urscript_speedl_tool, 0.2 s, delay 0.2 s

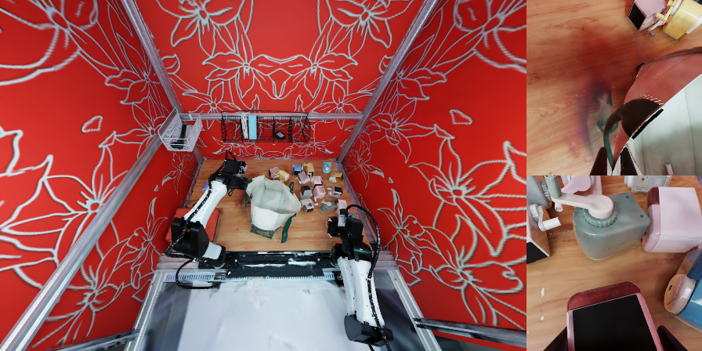R 406 805 318, 9 69 72, 99 1 -14, 63. L -104 681 502, 29 81 51, 94 -14 -31, 10. Camera 879, 0 77 64, 100 -1 0

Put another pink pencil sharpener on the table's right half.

speedl(in_tool([0.002, 0.003, -0.002, 0.00, 0.00, 0.00]), a=5) # right
rq_move(20) # right
speedl(in_tool([0.000, 0.000, 0.000, 0.00, 0.00, 0.00]), a=5) # left
rq_move(255) # left
